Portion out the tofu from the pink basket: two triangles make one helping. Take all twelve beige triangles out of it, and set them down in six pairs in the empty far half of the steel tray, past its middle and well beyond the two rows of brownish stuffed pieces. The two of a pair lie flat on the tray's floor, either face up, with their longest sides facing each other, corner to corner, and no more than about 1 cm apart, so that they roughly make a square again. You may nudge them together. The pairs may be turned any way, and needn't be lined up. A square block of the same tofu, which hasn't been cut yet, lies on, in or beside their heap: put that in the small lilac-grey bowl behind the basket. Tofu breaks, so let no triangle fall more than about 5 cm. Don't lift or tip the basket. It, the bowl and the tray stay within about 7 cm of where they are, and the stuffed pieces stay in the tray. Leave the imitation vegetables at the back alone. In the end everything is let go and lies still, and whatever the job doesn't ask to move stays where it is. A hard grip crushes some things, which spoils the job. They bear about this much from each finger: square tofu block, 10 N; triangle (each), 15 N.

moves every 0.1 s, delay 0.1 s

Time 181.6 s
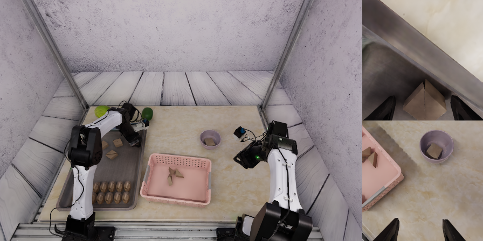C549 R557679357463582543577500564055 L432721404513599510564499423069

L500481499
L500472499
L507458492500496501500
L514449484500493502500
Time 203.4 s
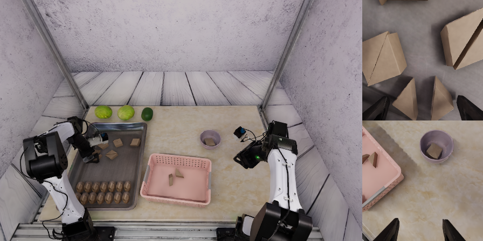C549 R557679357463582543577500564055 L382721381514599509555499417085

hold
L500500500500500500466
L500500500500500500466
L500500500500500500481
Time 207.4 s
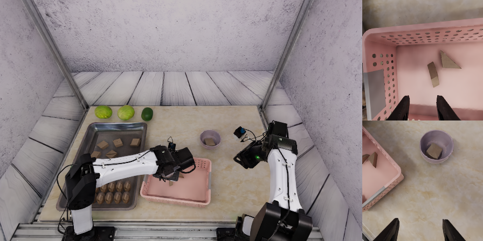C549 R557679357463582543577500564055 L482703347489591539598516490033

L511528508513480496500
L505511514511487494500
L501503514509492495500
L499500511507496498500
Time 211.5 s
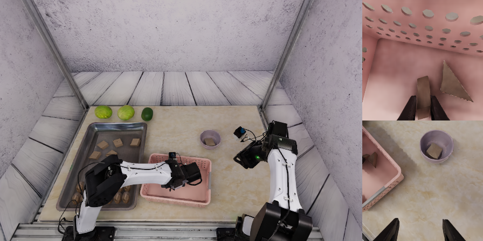C549 R557679357463582543577500564055 L484719350483586547599513512015

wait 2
L500496500
L500492500501500499500
L501480500504500495500
L501468500507500491500
L501462501509500488500
L503459502510500487500
L506468503509500489500
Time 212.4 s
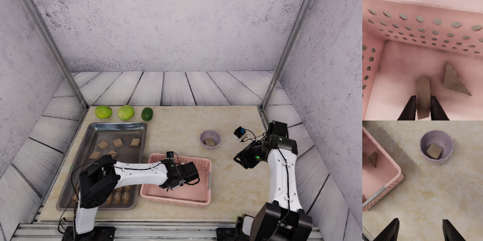C549 R557679357463582543577500564055 L483715350487586550599508512015

L505480502506499493500
L504487501504499496500
L503489501503499496500
L503489501503499497500
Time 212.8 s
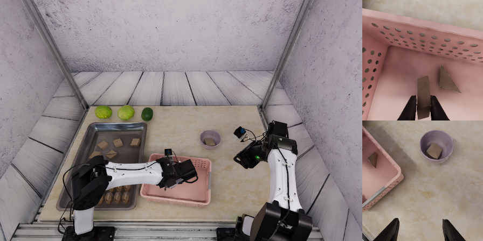C549 R557679357463582543577500564055 L483711351491584553599503512015

L503489500503499497500
L503489500503500497500
L503490500502500497500
L502492500502500497500
L501496500
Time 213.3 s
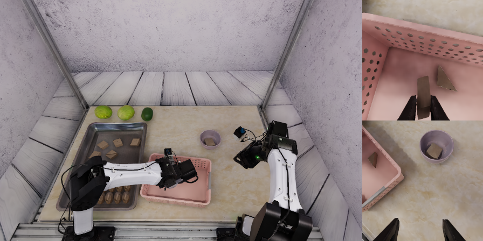C549 R557679357463582543577500564055 L484708351493583555599500513015

L500501500
L499503499
L499503499
hold
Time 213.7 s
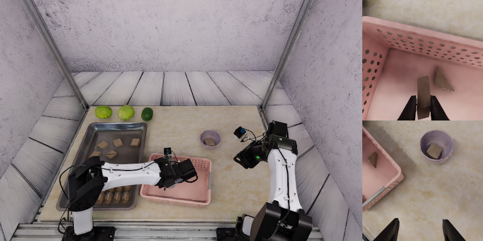C549 R557679357463582543577500564055 L484708351493583555599500513015

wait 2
L500490500499501501500
L500479500499502501500
L493463505498505502500
L486448510498507501500
L466455521497509502500
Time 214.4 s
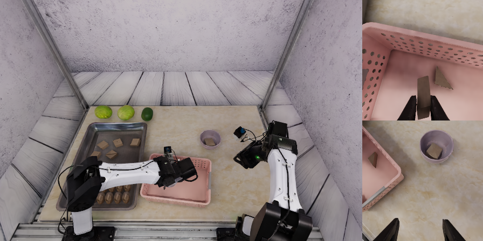C549 R557679357463582543577500564055 L484703351494583556599500511015

L446470531496510503500
L432490536494512505500
L430504536493514506500
L439505538494517504500
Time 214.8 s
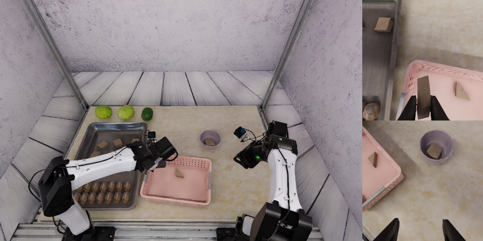C549 R557679357463582543577500564055 L464693362493584554600503509015

L445502540495519501500
L448501541497520500500
L450502541497521499500
L463520534498521499500
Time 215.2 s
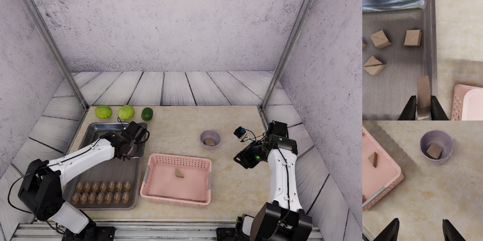C549 R557679357463582543577500564055 L439694374493587549600507502015

L474536528499521498500
L489549519499519498500
L497551517499517498500
L502538517501513497500
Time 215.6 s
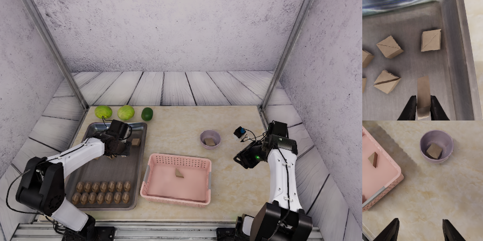C549 R557679357463582543577500564055 L426705379497589546599509489015

L502525518504509496500
L504518516505506495500
L505518513504505495500
L506517510502504496500
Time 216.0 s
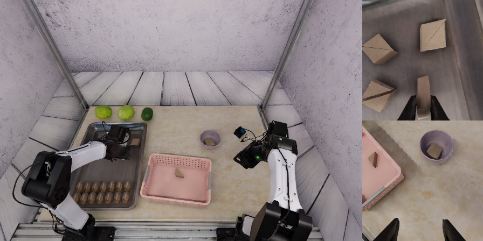C549 R557679357463582543577500564055 L425715382500588547598509483015

L506514509501504496500
L505508508501503496500
L505506507501503496500
L504506505500502497500
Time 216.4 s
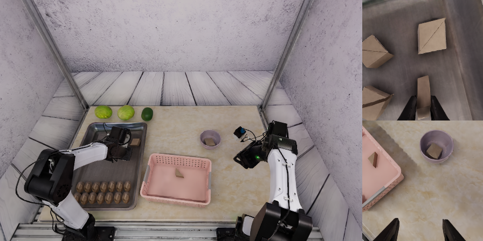C549 R557679357463582543577500564055 L425717383501588548598509482015

L504506504500502497500
L504506504499502497500
L504506504499502497500
L504506503499502497517
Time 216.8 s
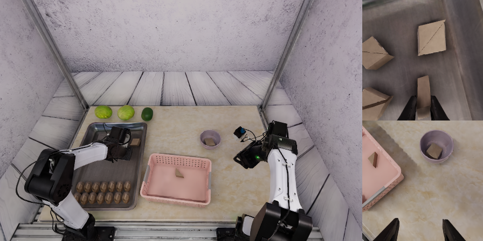C549 R557679357463582543577500564055 L425717383501588548598508482015

L503502503500502498517
L503499503501501498510
L501499502
hold
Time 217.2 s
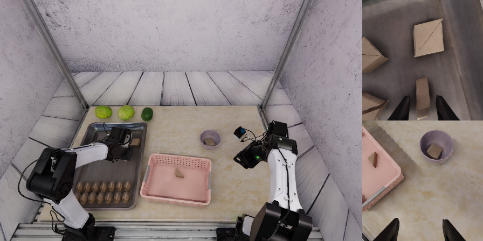C549 R557679357463582543577500564055 L426718384504588547598506480031

hold
L501499499
L504499499
L508498498
L513497498
L516497497
L518497497
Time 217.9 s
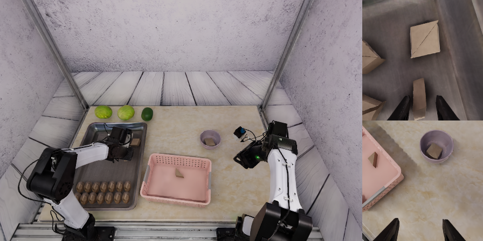C549 R557679357463582543577500564055 L428718383505588548598505479031

L518497497
L518498496
L514499496
L509499496499498501500
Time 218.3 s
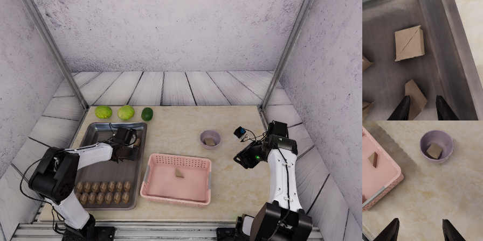C549 R557679357463582543577500564055 L434717383507587548597505478031

L503498498499497502500
L501498499499497502500
L500498500500497502500
L499498500
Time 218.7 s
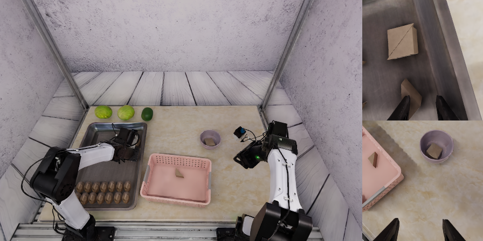C549 R557679357463582543577500564055 L435718382506588548598504479031

hold
hold
hold
hold
